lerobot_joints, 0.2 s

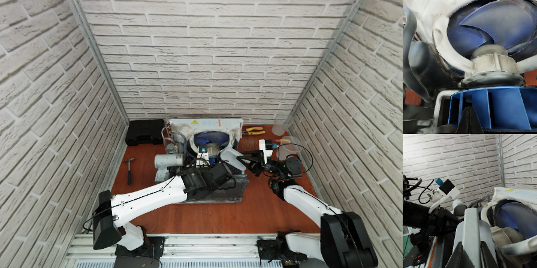R joints 9 74 32 63 -66 31, 280 -108 300, 24 96 15, 96 -21 -20, 16. L joints -63 87 80 -53 -50 -52, 268 49 245, 83 5 -56, 5 -100 -2, 0. Camera -95 53 861, 66 0 -75, 2 -100 2
{"right_j1.pos": 9.1, "right_j2.pos": 73.8, "right_j3.pos": 32.3, "right_j4.pos": 63.1, "right_j5.pos": -66.1, "right_j6.pos": 30.9, "right_grip.pos": 19, "left_j1.pos": -63.3, "left_j2.pos": 87.1, "left_j3.pos": 79.6, "left_j4.pos": -52.7, "left_j5.pos": -50.4, "left_j6.pos": -52.1, "left_grip.pos": 0}

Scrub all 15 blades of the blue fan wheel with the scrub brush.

{"right_j1.pos": 9.0, "right_j2.pos": 74.4, "right_j3.pos": 32.4, "right_j4.pos": 63.4, "right_j5.pos": -66.1, "right_j6.pos": 31.3, "right_grip.pos": 0, "left_j1.pos": -62.6, "left_j2.pos": 86.8, "left_j3.pos": 79.5, "left_j4.pos": -50.9, "left_j5.pos": -54.1, "left_j6.pos": -51.8, "left_grip.pos": 0}
